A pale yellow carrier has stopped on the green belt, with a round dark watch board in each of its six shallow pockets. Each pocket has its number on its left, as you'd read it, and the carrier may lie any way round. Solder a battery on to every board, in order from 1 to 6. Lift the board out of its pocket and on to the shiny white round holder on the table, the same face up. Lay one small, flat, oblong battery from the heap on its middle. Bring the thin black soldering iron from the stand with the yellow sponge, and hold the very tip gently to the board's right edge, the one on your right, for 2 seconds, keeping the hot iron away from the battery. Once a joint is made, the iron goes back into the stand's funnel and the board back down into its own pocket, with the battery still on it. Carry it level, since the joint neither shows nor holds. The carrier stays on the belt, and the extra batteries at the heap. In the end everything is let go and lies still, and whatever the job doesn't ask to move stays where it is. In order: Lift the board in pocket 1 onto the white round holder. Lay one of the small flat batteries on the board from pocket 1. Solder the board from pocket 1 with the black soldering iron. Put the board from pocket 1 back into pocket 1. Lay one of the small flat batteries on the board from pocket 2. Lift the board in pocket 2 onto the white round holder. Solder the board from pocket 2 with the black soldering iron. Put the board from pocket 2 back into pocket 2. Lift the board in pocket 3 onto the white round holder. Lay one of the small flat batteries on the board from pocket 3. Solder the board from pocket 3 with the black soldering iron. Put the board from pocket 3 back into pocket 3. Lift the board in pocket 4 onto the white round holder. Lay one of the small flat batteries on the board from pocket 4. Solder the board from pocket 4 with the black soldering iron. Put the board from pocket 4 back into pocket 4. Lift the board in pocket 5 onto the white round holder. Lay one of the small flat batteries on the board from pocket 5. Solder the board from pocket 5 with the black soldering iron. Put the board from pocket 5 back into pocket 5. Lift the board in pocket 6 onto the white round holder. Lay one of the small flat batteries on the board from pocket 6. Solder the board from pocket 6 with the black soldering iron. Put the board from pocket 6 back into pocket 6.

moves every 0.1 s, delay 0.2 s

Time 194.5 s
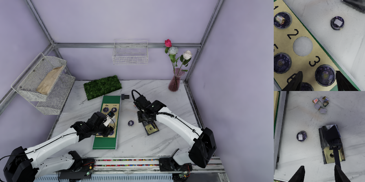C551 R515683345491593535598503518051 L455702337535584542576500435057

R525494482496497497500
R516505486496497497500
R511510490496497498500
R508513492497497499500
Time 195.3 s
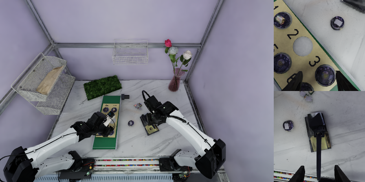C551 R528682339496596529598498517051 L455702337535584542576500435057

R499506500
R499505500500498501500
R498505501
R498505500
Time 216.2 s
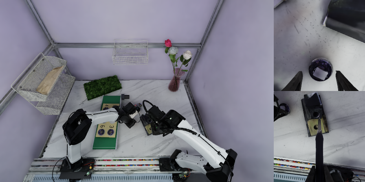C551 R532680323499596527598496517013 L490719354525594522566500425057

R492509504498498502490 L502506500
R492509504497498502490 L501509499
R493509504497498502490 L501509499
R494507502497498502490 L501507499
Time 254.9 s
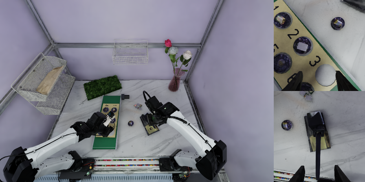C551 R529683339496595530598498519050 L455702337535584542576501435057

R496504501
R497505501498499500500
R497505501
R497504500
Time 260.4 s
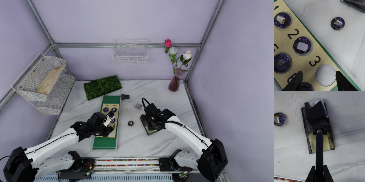C551 R528695335496596527598499520012 L455702337535584542576501435057

R503490492
R503490492
R503490493
R503490493
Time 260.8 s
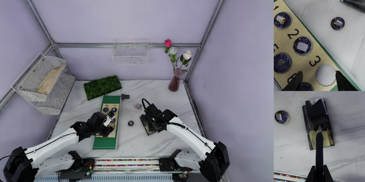C551 R529692333495596528598499520012 L455702337535584542576501435057

R503491493
R503491492
R503491492
R504491492
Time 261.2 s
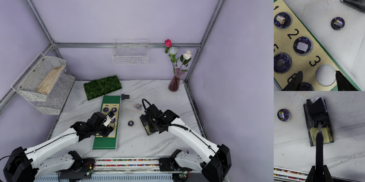C551 R529689330495596528598499520012 L455702337535584542576501435057

R504491492
R505491492
R505487488
R506483484
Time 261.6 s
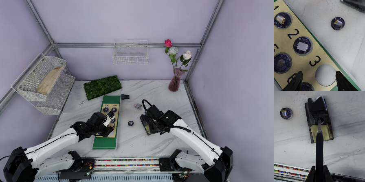C551 R529686328495596528598499520012 L455702337535584542576501435057

R507480480
R509479478
R506483485499499498490
R502488492499497498490
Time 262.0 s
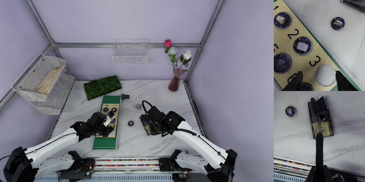C551 R529680323493595529598501522012 L455702337535584542576501435057

R494491504500491498490
R486493510500486498490
R482496514501483498490
R480499514501482500490
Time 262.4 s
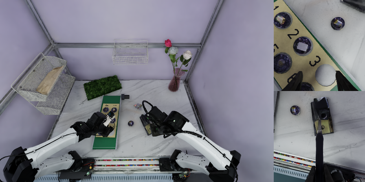C551 R529674321492595530597501525012 L455702337535584542576501435057

R479509515501481501490
R476517517502480502490
R471527520502477503490
R470535520502475502490
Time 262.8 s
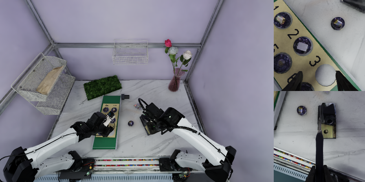C551 R524674325489595529592499540013 L455702337535584542576501435057

R474530517502479502490
R475526516503481503490
R477523515503483504490
R480524514502486504490
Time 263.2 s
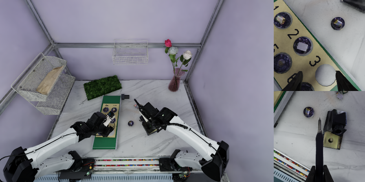C551 R518682329484595527582498557013 L455702337535584542576501435057

R485525510501490502490
R490522506500493502490
R493520504499495501490
R494518503499496501490
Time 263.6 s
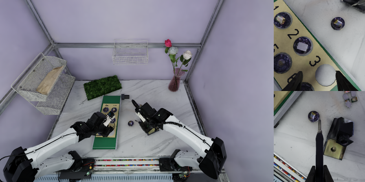C551 R514688332480594527575498566013 L455702337535584542576501435057

R495518502498497501490
R497518501
R498518501497498500490
R498518501496498499490
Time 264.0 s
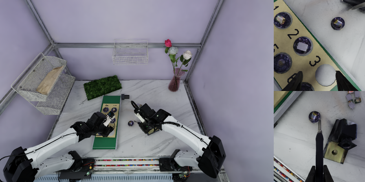C551 R513691333479594526574497567013 L455702337535584542576501435057

R498516501497499499490
R498513500497499500490
R499510499
R499510499
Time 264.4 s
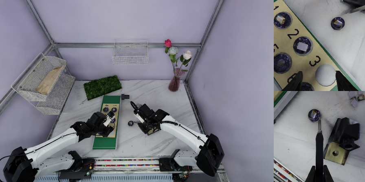C551 R513694333480595525574498568013 L455702337535584542576501435057

R499510499
R499510499
R499508499
R499505500
hold
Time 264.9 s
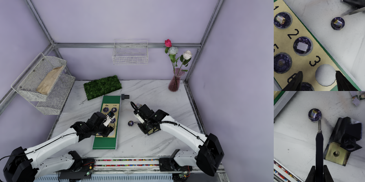C551 R513695333480595524574499568013 L455702337535584542576501435057

hold
hold
hold
hold
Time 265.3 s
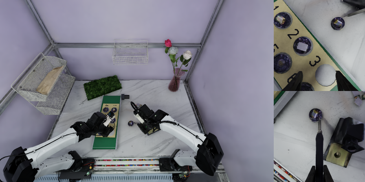C551 R512696333479595523573500568013 L455702337535584542576501435057

R501502499499500498490
R501504499
R501506499498500498490
R501506499498500498490
R501504499
R501502500
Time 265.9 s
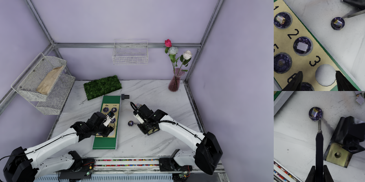C551 R512697333480596521573500568013 L455702337535584542576501435057

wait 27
R500496500502500501490
R500492500503500502490
R502482498504500503490
R503471496504500503490
R507462493502500501490
R508455492500501499490
R513456490500506499490 L505501502
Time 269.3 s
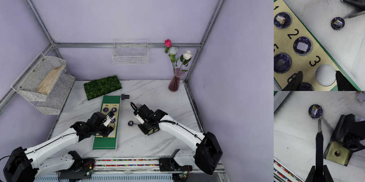C551 R513696332481596520573500568013 L455702337535584542576501435057

R520462486500512499490 L510501505499501501500
R527466482500518499490 L523502511497502503500
R530463481501521499490 L536500517496504504500
R523466486503518500490 L533496517498503502500
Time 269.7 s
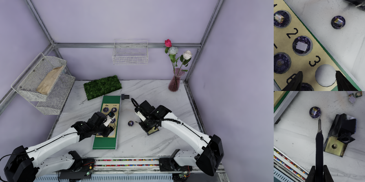C551 R515686331483597520576500565013 L456703337534585540576501435057

R519472489503515501490 L533497517498502502500
R517479490502513500490 L533500517497502504500
R516479491502513500490 L540502520495504505500
R512480493503510501490 L530503514496503505500
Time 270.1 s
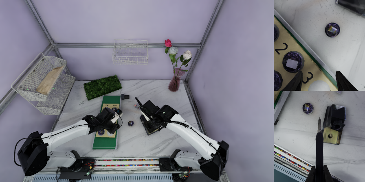C551 R521679327488597522585499552013 L466704342533588535573500431057

R514483492504512502490 L526508511495503505500
R518488490505515501490 L527513509494503506500
R520491489505516501490 L531517511494504507500
R522497488504517500490 L530520510494504507500
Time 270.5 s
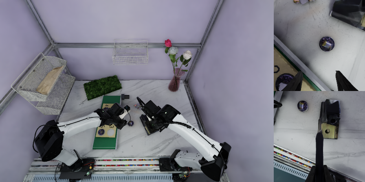C551 R524677325491597522590499543013 L477704348531590531570500429057

R523502488502517499490 L525519506494504506500
R521503489502516499490 L519516504495503505500
R516502493503512500490 L512517501496502504500
R513500496503509500490 L507518497497502504500
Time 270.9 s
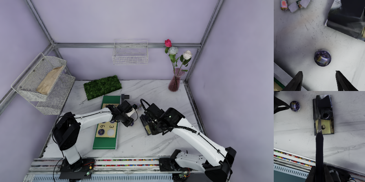C551 R529677322494597524595498530013 L487709353527593526568500426057

R510499498503507500490 L504518496497502503500
R509499499504506500490 L504517497498502503500
R508499499504505500490 L505515498
R508498500504504500490 L505513499
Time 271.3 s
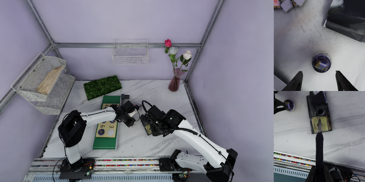C551 R531679321496597524597498523013 L489713353525594523567500426057

R506497503504503501490 L505513498
R505499504504503501490 L504514498
R504500505504502501490 L503516497
R503498504504502501490 L502515496
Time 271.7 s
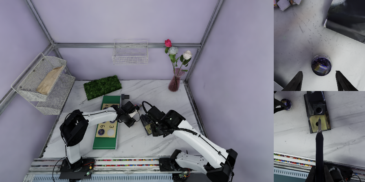C551 R532680321498597524598497521013 L489715354525594523567500426057

R502496504505501501490 L501514495498502502500
R502495503504501501490 L500513494498502502500
R502496502504501501490 L499513494498502502500
R503496502504501501490 L499513494498502502500
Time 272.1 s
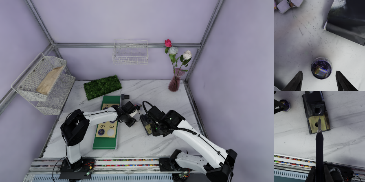C551 R532681322498597524598497519013 L490716354526594524567500426057

R503496502504501501490 L499513493498502503500
R503496502504500501490 L499511494498501503500
R502496501503500500490 L499507496
R501498501 L499503498
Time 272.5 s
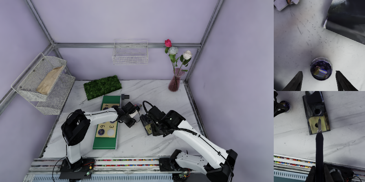C551 R532680322498597525598497519013 L490718354525594523567500425057

hold
hold
hold
hold
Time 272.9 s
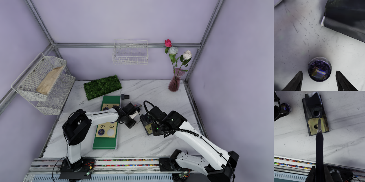C551 R533680322498596528598497519013 L490719353524594522566500425057

R499502501
R498504503
R496506505498499501490
R495508506
R495507505
R494506503498498502490 L499502500
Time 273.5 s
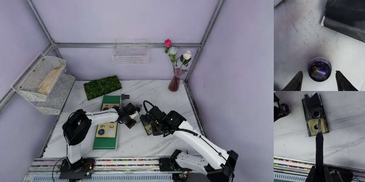C551 R533680323498596527598496519013 L490719353524594522566500425057

R493506503498498502490 L499505500
R494506503497498502490 L498507500
R494507503497498502490 L498509501
R494507502497498502490 L499509503
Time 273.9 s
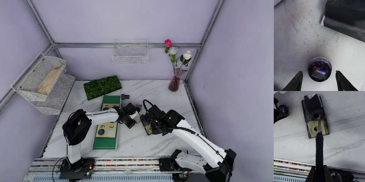C551 R532682325498596527598496519013 L490720353524595522566500425057

R495505501498498502490 L501505504
R495504499498498502490 L502502504
R496502499498498502490 L503499504
R496502498498498502490 L503499504
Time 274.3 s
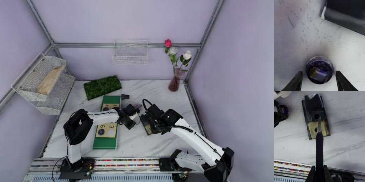C551 R531683326498596526598497519013 L489722352522595520566501425057

R497502498498498501490 L503499504
R497502498 L502499503
R498502498 L501500502
R498501499
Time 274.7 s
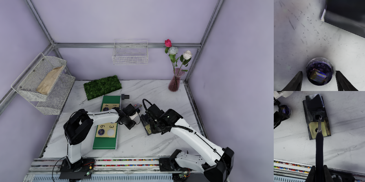C551 R531683326497597526598497520013 L490722352524595521566501425057

hold
hold
hold
hold
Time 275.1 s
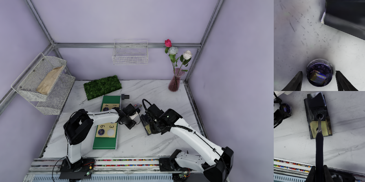C551 R530684326496597524598498521013 L490722353524595522566501425057

L499500500500500500480
L499500500500500500480
L499500500500500500488
L500499501500500500494
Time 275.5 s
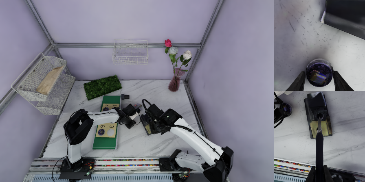C551 R530684326496597524598498521013 L490722353524595522566500425046

L500499501500500500494
L499499501500500500494
L500499501500500500504
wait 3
R499502503 L501487502501500499500
R498503505501500501490 L502475503503500497500
R498505507 L500461502503500496500
R498507507 L499447500504499495500
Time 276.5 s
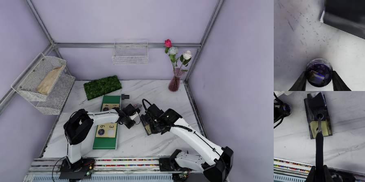C551 R530684326496597524598498521013 L490722353524595521565500424043

R498507506 L501440501506499494500
R497508506 L492444494505499494500
R496508507 L480455486503498496500
R497507505 L478470484
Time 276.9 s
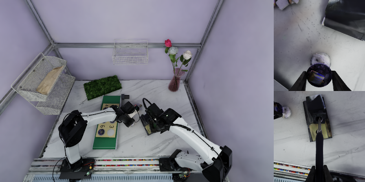C551 R530685328496597525598498520013 L489713353527594523566500425043

R497507505 L472477479
R496507506 L469481477499497500500
R497506506 L472483479
R496507506 L470483478500497499500
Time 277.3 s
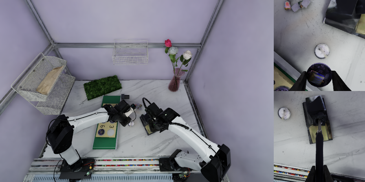C551 R530687330496597525598498521013 L483704349528592526567500426043

R497506506 L469485477501497499500
R497506506 L466489475500497500500
R497507507 L464490474500496500500
R496508508 L463491476501496499500
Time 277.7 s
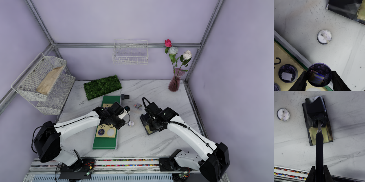C551 R530689332496597525598498521013 L473700343527593526568500427043

R496507507 L468494479501496499500
R496507507 L472498481500497500500
R497508508 L476501483500497500500
R497508508 L482512486
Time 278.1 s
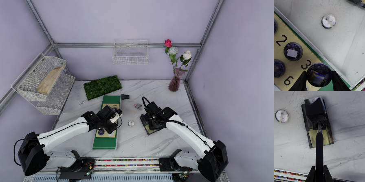C551 R529691334496597525598498521013 L462699336527592527571500429043

R497507508 L487516490499499501500
R496506507 L495516495
R497505505 L500512501501499499500
R497505505 L503509502501500499500
